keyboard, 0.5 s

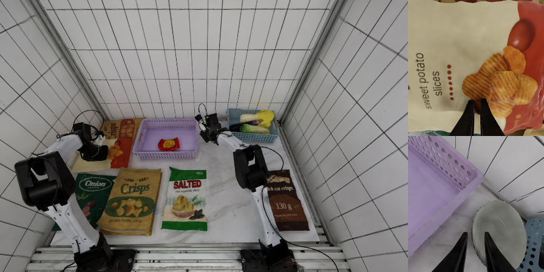R 10 742 666, -24 67 70, 77 -31 56, 31. L -523 741 483, -4 96 27, 99 1 11, 6. Camera 801, 0 76 65, 100 0 0

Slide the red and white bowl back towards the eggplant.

R> a2 f7 w5 x1 L> x3
